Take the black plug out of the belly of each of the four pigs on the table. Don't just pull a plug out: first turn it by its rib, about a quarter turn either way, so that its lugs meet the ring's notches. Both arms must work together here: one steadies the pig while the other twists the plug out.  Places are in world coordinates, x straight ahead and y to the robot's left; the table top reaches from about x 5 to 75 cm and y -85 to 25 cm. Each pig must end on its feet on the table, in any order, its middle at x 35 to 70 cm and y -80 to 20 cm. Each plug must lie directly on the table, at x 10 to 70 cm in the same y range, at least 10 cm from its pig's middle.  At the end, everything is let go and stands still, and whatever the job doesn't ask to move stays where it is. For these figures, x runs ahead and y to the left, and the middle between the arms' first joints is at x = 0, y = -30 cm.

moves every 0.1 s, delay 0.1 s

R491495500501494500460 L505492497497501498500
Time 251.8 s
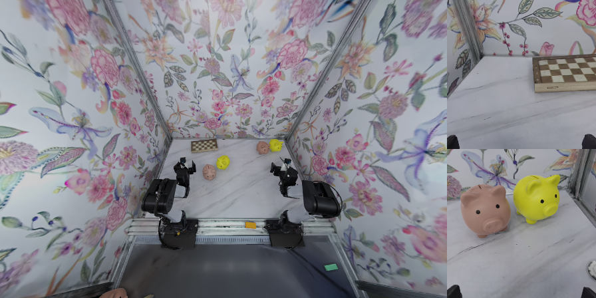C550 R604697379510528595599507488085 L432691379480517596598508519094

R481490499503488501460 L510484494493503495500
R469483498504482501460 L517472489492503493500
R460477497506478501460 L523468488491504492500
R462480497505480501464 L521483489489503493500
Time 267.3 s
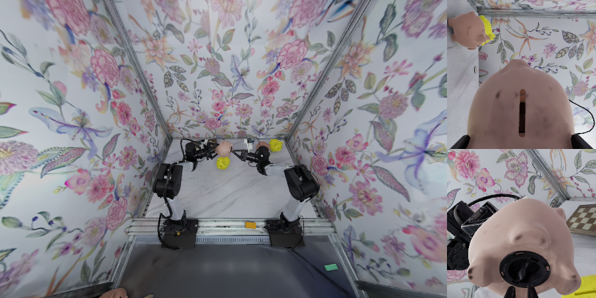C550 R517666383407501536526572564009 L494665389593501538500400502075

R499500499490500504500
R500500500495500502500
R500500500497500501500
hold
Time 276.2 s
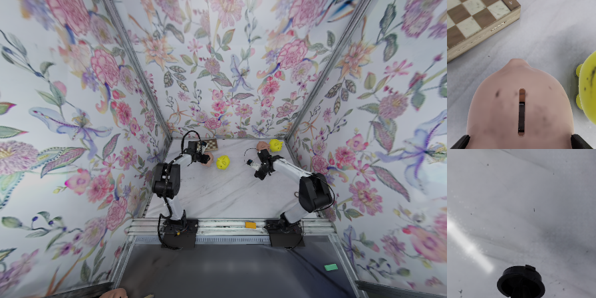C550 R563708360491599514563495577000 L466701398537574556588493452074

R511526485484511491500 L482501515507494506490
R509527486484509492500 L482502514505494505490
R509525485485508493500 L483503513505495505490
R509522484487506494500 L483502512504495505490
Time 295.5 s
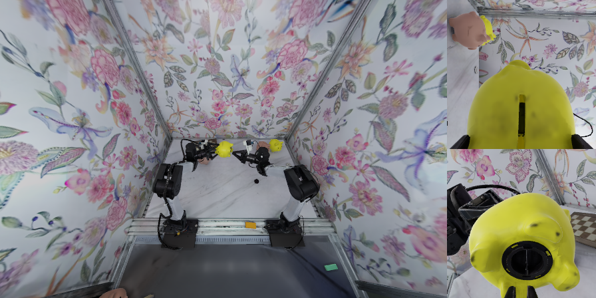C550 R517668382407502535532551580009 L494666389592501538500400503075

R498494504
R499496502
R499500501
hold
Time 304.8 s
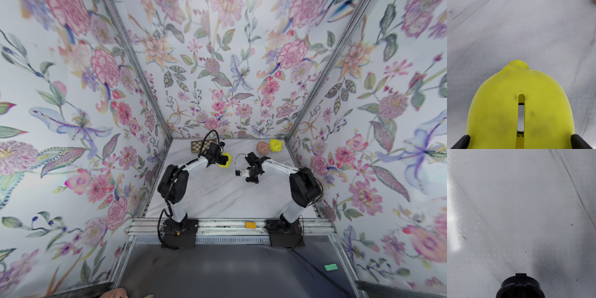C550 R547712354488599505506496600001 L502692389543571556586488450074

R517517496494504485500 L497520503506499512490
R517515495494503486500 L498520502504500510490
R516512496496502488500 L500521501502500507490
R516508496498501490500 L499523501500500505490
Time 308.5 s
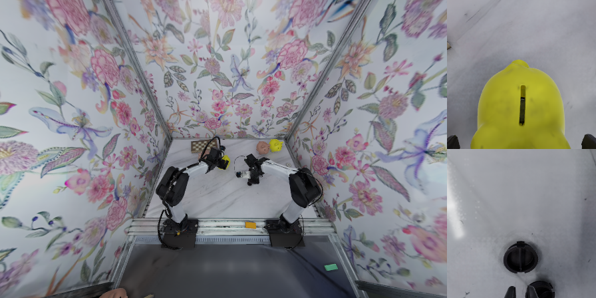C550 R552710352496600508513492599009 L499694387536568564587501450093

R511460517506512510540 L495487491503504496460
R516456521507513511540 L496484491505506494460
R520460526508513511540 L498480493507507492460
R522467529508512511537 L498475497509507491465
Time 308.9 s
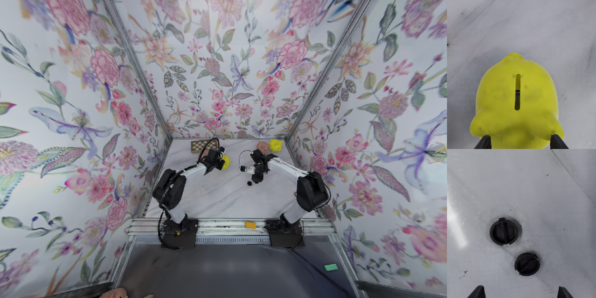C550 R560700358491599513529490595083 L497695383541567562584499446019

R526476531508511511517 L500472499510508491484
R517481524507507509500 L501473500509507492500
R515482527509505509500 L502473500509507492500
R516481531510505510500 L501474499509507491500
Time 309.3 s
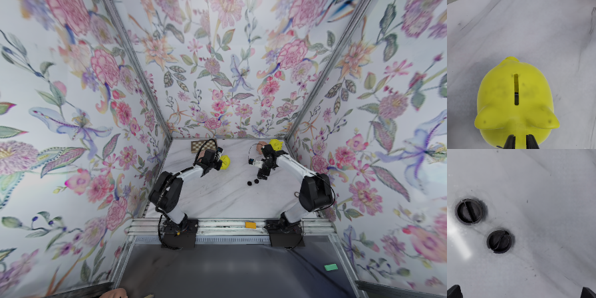C550 R568698362488598516541490591093 L497692383547561563582497442009

R522481537511507511500 L500474497510508491500
R517483534510506509500 L500475499509506492500
R516486534510505509500 L501474499510507492500
R517487535510505509500 L502473499510508491500
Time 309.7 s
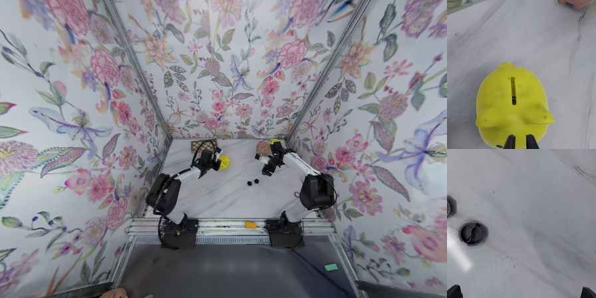C550 R577696369484596522550489586093 L496689382554556563578495438009

R523486539511507510500 L500473497510508491500
R519485535511506508500 L500474498509507492500
R518484536511505508500 L501473497510507492500
R519484537511506509500 L501472497510508491500
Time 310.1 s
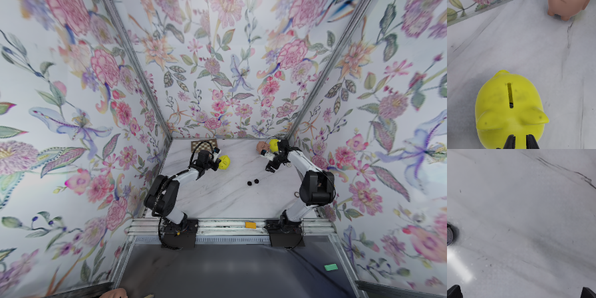C550 R586696376481594527559489580093 L495687381560549563574493434009

R525483542512507509500 L500473496511508491500
R521485535511506507500 L500474497509507492500
R520485534511506507500 L501473497510507492500
R521483536511507508500 L500472496510508492500
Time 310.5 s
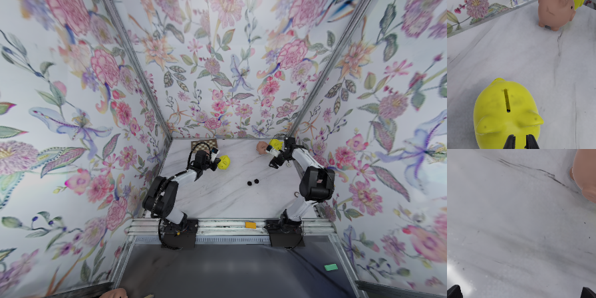C550 R595695384478592533567489574093 L495684380566542562570492429009

R526483542511508509500 L499472495511508491500
R522484536510507508500 L499475496510507493500
R523484534510508508500 L500474496510508492500
R523484534510508508500 L500472495510508492500
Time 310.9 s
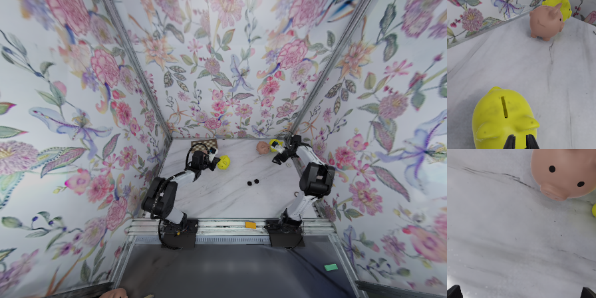C550 R604694393476589539574491566093 L494681379573534560566492425009

R527482540512510509500 L499472494511508491500
R522484534511508507500 L500476494509507493500
R524484534510509508500 L500475494510507493500
R525483536510509508500 L499473495510508492500
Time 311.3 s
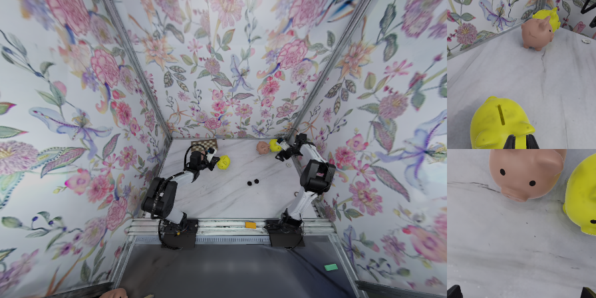C550 R612693399476586545581492559093 L494678378577528558561493421009

R528481540511509508500 L497473494510508491500
R522484532510508507500 L498476494508507492500
R520485528510508507500 L499478494508507492500
R516484526510508507500 L499480494507507493500
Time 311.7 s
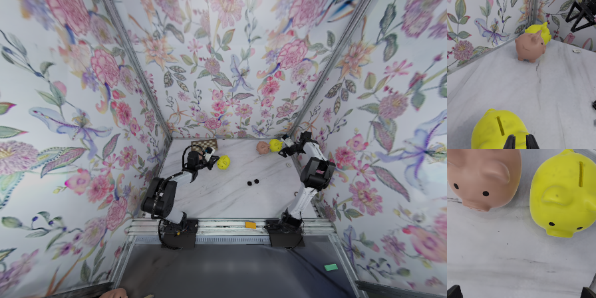C550 R621692407475582551587495549093 L493673378582517555556496417009

R515483527510508507500 L498482494506507493500
R513484526510507506500 L498485495505506494500
R513484523510506505500 L499488495504506494500
R509485519509504504500 L499492496502504496500
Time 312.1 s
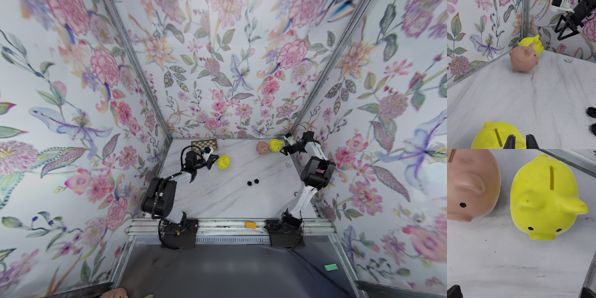C550 R624692411475580555590498543093 L493670377585511552552498415009

R507485518509504504500 L499492497502504495500
R507484518509504504500 L498490497502504495500
R508484519510505504500 L497490497503505495500
R510485520510505504500 L496489496503505495500
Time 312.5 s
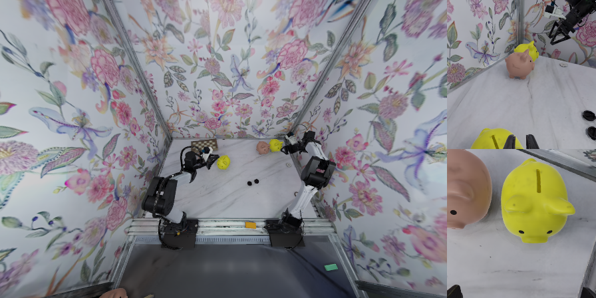C550 R626691412475578558592500539093 L493668376587507549550498413009

R511485520510505503500 L497489495503505494500
R508486518509504503500 L498491496502504495500
R505486516508502502500 L498493497501503497500
R503485514508501501500 L498495498
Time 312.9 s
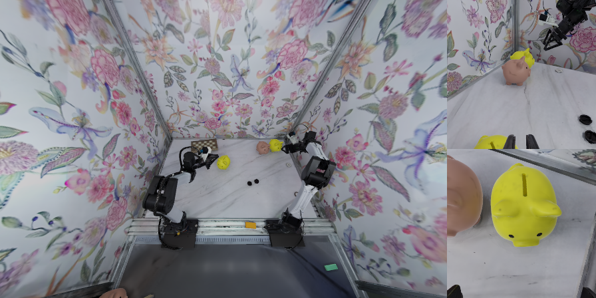C550 R628691414476576560594502534093 L492666375589502546546499411009

R503484514508500500500 L498496499
R503485513508500500500 L498496499
R503485513508499500500 L498497499
R502487511507499500500 L498497500
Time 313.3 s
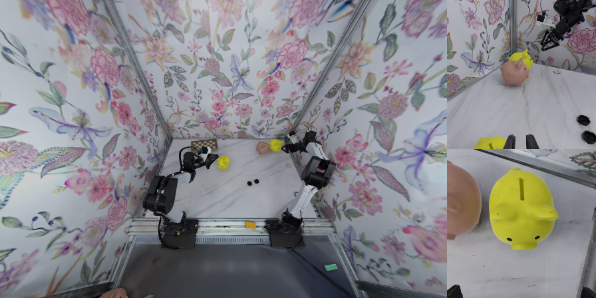C550 R628689416476574563594501534093 L492666375589502546546499411009

R502491507505500500500 L499497500
R501497503 L500498500
L500498500
L500498500
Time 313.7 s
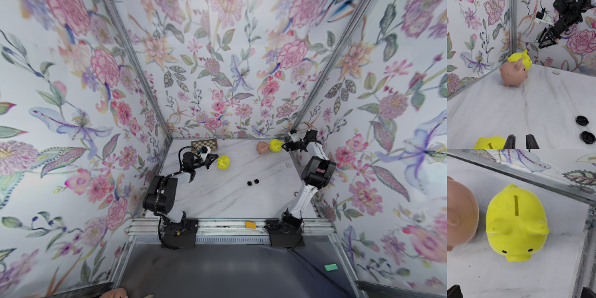C550 R628687418476571566594499534093 L492666375589502545545498411009

R500502498
R499502498
R499502498
R499502498
R500502498 L500498500
R499502498
R499502498
R499502498
hold
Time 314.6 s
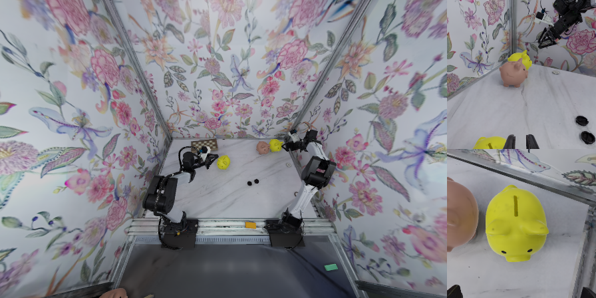C550 R628688418476571566594500534093 L492666375589502545545498411009

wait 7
R494506511500498500500
R487514522499496500500
R488515524500497500500
R483522529499496500500
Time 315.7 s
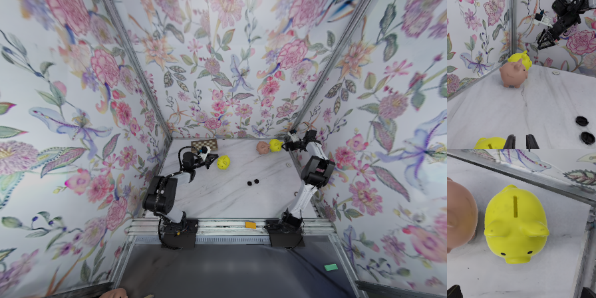C550 R627690421475572565593500536093 L492666375589502545545498411009

R484523528499497500500
R489516528
R492516524501498499500
R494514521
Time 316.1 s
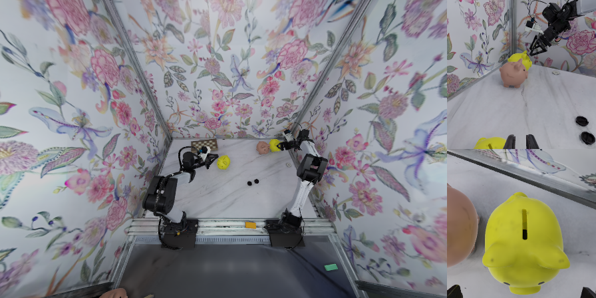C550 R622697427472573562592503539093 L492666375589502545545498411009

R495511521
R495510517
R495508516
R496506516
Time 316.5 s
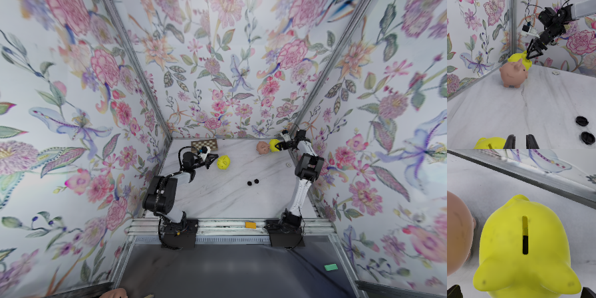C550 R621701430471574561592503539093 L492666375589502545545498411009

R497505516502500498500
R497506516
R496507515
R495509513
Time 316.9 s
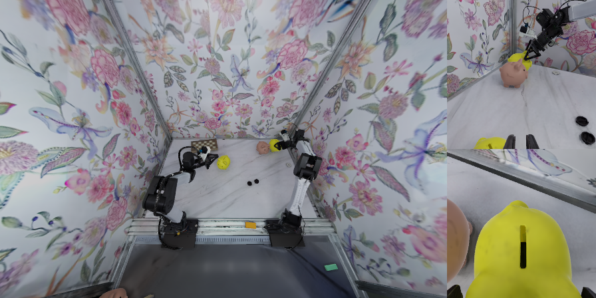C550 R621702433472573562592503539093 L492666375589502545545498411009

R496507511
R497505509
R499502508
R499501508502499498500
